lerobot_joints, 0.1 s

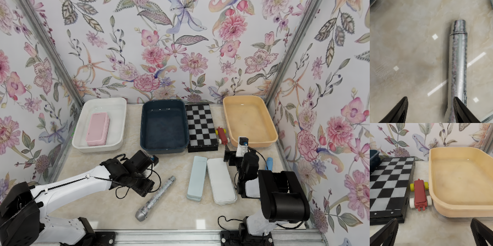R joints -3 90 15 58 -2 -2, 372 -314 99, 96 -1 -28, 0 -100 1, 94. L joints -47 78 49 -43 -2 -10, 198 100 86, 24 -20 -95, -61 -79 2, 59. Camera -138 -58 888, 64 -1 -77, -1 -100 1
{"right_j1.pos": -2.8, "right_j2.pos": 89.7, "right_j3.pos": 14.9, "right_j4.pos": 58.4, "right_j5.pos": -2.2, "right_j6.pos": -2.0, "right_grip.pos": 100, "left_j1.pos": -47.3, "left_j2.pos": 78.1, "left_j3.pos": 49.2, "left_j4.pos": -42.6, "left_j5.pos": -1.7, "left_j6.pos": -9.7, "left_grip.pos": 63}

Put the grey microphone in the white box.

{"right_j1.pos": -2.8, "right_j2.pos": 89.7, "right_j3.pos": 14.9, "right_j4.pos": 58.4, "right_j5.pos": -2.2, "right_j6.pos": -2.0, "right_grip.pos": 100, "left_j1.pos": -52.3, "left_j2.pos": 77.1, "left_j3.pos": 46.9, "left_j4.pos": -40.6, "left_j5.pos": -4.8, "left_j6.pos": -14.9, "left_grip.pos": 62}
